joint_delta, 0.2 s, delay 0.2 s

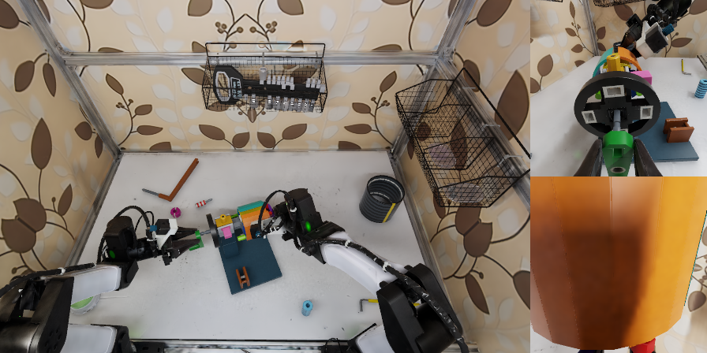R joints 30 84 49 -3 0 -83, 358 -94 151, 68 40 -61, 59 20 78, 20. L joints -2 80 19 39 65 25, 275 140 155, 36 -92 -15, -93 -35 -10, 26. Camera -112 -78 901, 63 3 -78, 2 -100 -2

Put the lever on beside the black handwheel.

R505498499503479503480 L490509506514491491474
